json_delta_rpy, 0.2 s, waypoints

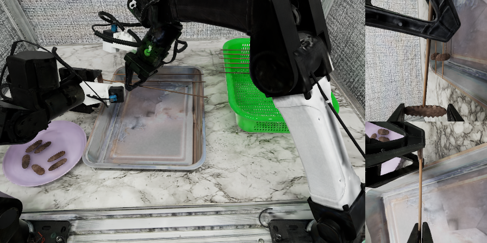R 330 105 129, -13 59 -80, 90 -28 -35, 2. L 346 190 133, 90 -27 -36, -36 3 -93, 45. Camera -124 -39 500, 66 2 -75, 0 -100 -2

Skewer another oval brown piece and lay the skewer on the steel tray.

{"right": {"position": {"x": -0.2, "y": -0.1, "z": -0.1}, "grip": 0.00}, "left": {"position": {"x": 0.9, "y": -7.8, "z": 0.1}, "rotation": {"roll": -0.3, "pitch": 0.0, "yaw": 0.2}, "grip": 0.47}}
